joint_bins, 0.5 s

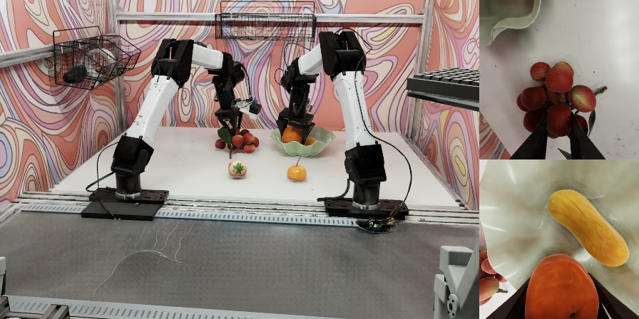R joints 24 120 95 -50 0 44, 420 -122 63, 22 10 -97, -34 -92 -17, 69. L joints -24 132 118 -64 9 85, 442 77 77, 11 -22 -97, -93 32 -17, 27. Camera -1072 -108 503, 94 10 -33, 11 -99 0

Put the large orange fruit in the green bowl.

128 127 127 129 128 128 227 128 128 127 129 128 128 158
